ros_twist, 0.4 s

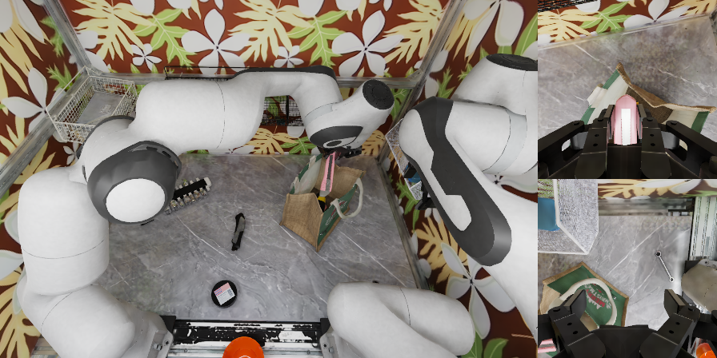R 270 -411 381, 4 -2 -100, -100 0 -4, 85. L 466 -256 301, 39 4 -92, -14 -98 -10, 23. Camera -114 -61 887, 63 0 -77, 2 -100 1

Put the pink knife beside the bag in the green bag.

right_twist: {linear: {x: 0.000, y: 0.000, z: 0.000}, angular: {x: 0.00, y: 0.00, z: 0.00}}
right_gripper: {position: 0.085}
left_twist: {linear: {x: 0.001, y: 0.001, z: -0.139}, angular: {x: 0.00, y: 0.02, z: 0.00}}
left_gripper: {position: 0.000}
